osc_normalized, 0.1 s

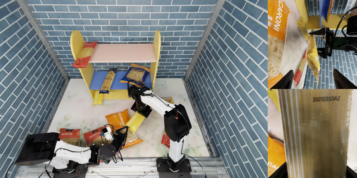R 299 -123 113, 6 -7 -100, -55 -83 3, 79. L 158 -22 148, 82 -53 -19, 15 -12 98, 73. Camera -123 -65 881, 64 -1 -77, -1 -100 0

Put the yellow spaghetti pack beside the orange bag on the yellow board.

[0.000, 0.000, 0.000, 0.000, 0.000, 0.000, 0.17, 0.000, 0.000, 0.000, 0.000, 0.000, 0.000, -0.62]
